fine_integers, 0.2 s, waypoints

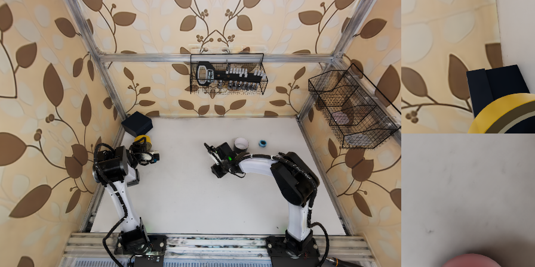R 350 -19 22, 38 31 -87, 64 -77 0, 48. L 472 372 84, 98 -19 -11, -8 16 -98, 41. Camera -138 55 888, 64 1 -77, 1 -100 -1
34954,-1943,2177,-27128,-9888,-7098,4805,47237,37235,8440,-10583,14935,-11929,4068

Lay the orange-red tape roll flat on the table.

34927,-1893,2130,-27109,-9974,-6979,7224,47237,37235,8440,-10614,14914,-11893,0
